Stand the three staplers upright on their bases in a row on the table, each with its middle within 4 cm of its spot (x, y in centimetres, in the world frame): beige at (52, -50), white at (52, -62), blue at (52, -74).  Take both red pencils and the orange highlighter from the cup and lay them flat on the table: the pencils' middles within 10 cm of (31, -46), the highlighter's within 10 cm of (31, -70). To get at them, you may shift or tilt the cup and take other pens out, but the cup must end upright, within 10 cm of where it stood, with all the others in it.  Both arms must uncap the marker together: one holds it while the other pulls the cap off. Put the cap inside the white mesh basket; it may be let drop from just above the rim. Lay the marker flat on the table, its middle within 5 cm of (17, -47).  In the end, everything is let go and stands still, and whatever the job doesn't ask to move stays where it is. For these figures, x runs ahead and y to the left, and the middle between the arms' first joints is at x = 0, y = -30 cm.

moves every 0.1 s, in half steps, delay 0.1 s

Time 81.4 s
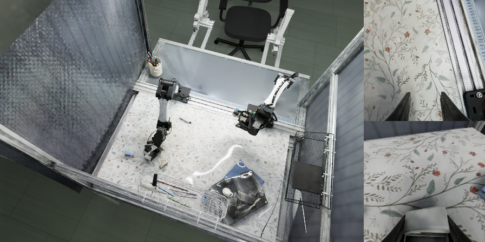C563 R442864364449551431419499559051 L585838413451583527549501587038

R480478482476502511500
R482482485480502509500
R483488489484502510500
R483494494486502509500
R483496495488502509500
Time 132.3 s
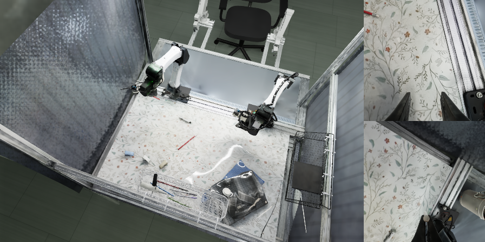C563 R444813452469594516487479597004 L585838413450583527548501587038

R539528437486506473500
R540524436486508473500
R548524433487510471500
R555528422487510464500
R544524441489508470500
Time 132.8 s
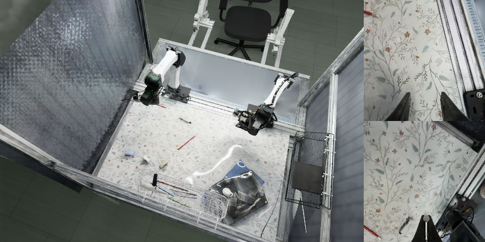C563 R450820439485598511487487598004 L585838413450583527548501587038

R546520440489508470500
R551518436489508470500
R559522423489508466500
R548518438492508471500
R548522438492508473500
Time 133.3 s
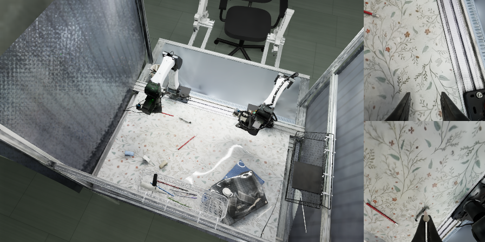C563 R458825427501600507490493599004 L585838413450583527548501587038

R548522433492508473500
R553530423492508471500
R544524439493506475500
R539536445493506475500
R538544446493506475500
